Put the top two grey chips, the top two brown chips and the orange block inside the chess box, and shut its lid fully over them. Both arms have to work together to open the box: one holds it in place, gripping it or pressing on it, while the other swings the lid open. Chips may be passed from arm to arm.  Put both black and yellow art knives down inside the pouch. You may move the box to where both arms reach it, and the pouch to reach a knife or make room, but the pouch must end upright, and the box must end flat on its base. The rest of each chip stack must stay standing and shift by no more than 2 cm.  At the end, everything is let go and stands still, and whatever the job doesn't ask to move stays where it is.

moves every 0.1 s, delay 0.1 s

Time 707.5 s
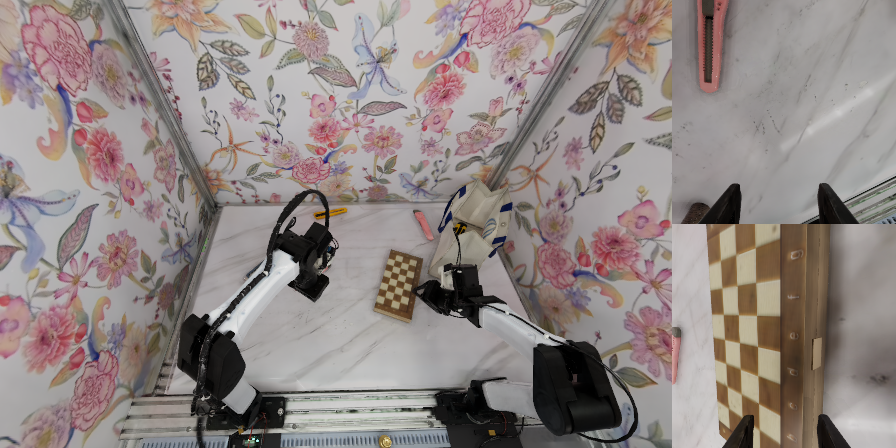C551 R571708350452573549570566472042 L486683341508600503580496441049

R504464479498499500510
R499459479498499500508
R495454478498499500511
R493454477497500500508
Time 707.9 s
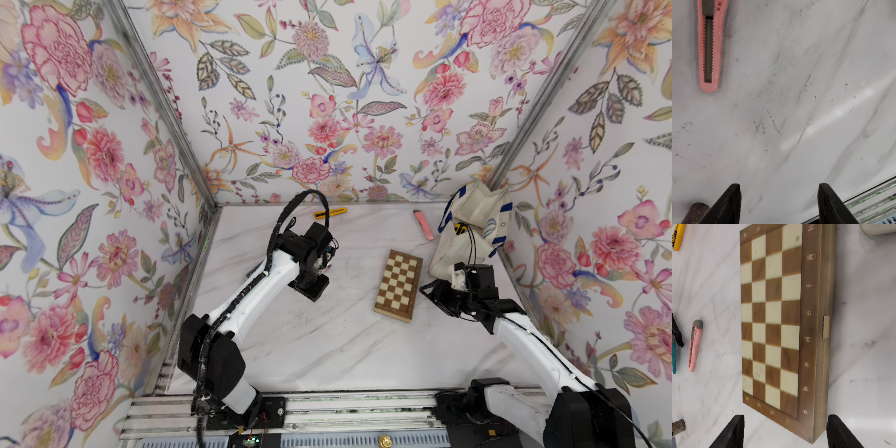C551 R573695345452571551570567473054 L486683341508600503580496441049

R494471482495500500500
R498488489494501500500
R502502494493502499500
R502503498495502499500
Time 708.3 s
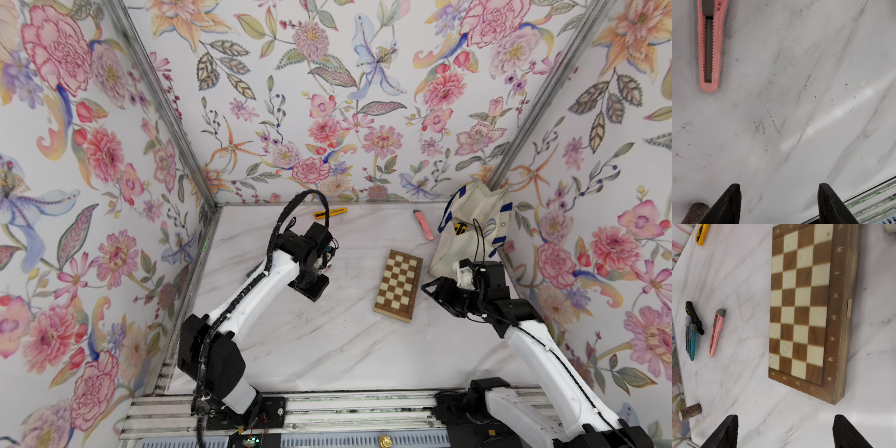C551 R571685340450571550570567475060 L486683341508600503580496441049

R502500501498502499500
R501499504
R501498504
R501498504
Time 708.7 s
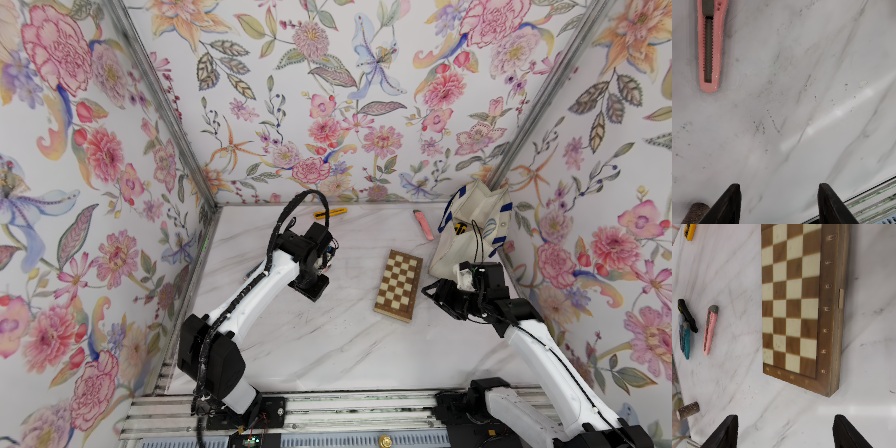C551 R571687339451573548570566472060 L486683341508600503580496441049

R500498503
R500498502
hold
hold
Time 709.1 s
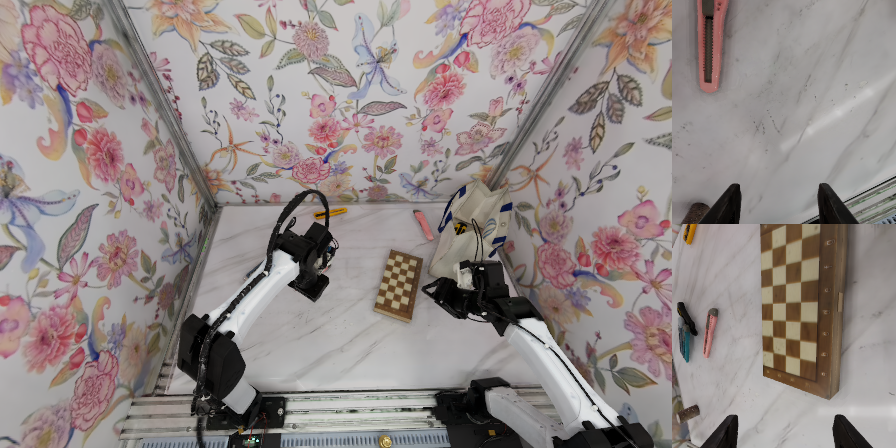C551 R571686339452573548570565471060 L486683341508600503580496441049

hold
hold
hold
hold
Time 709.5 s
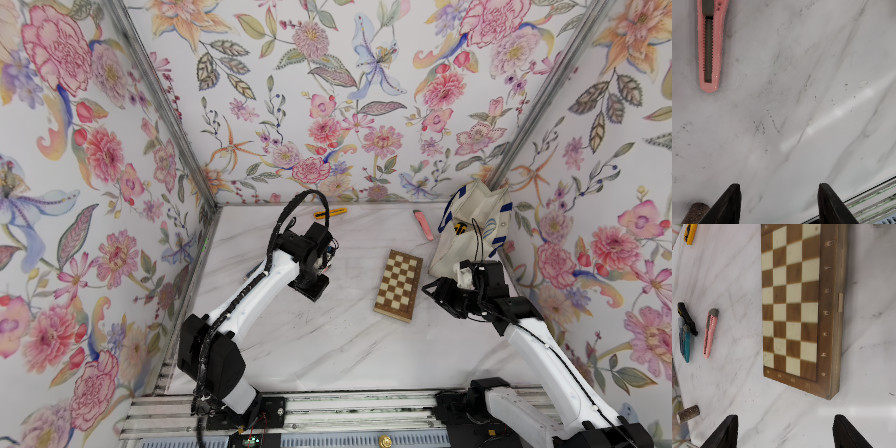C551 R571686339452573548570565471060 L486683341508600503580496441049

hold
hold
hold
hold
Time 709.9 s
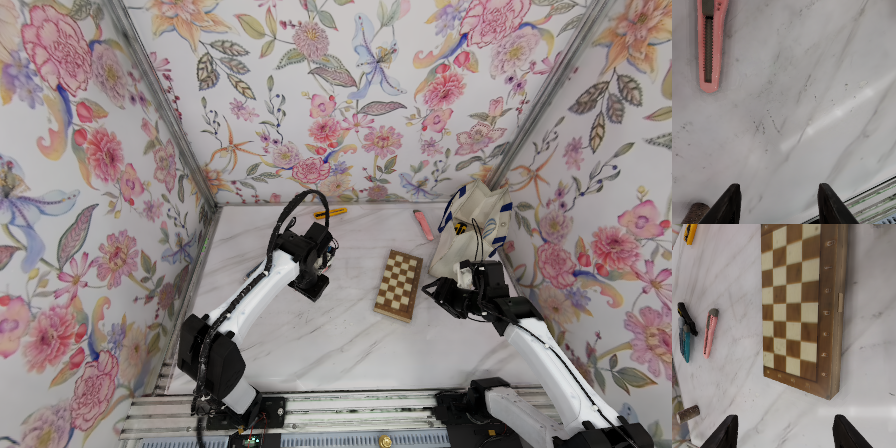C551 R571686339452573548570565471060 L486683341508600503580496441049

hold
hold
hold
hold
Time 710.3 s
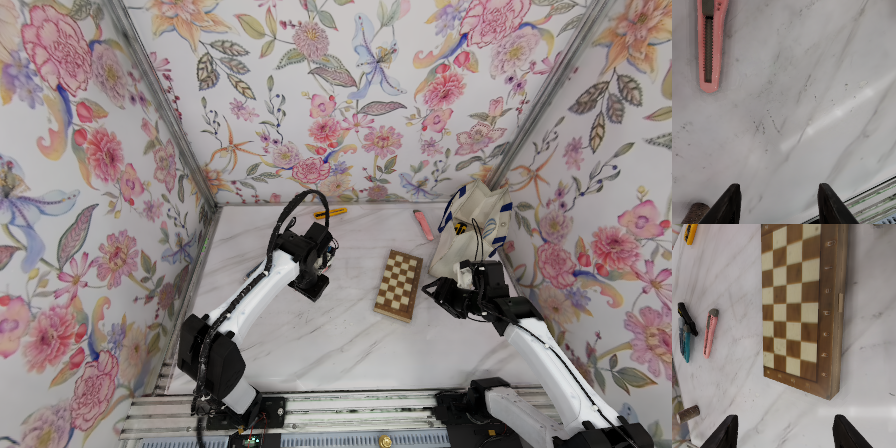C551 R571686339452573549570565471060 L486683341508600503580496441049

done
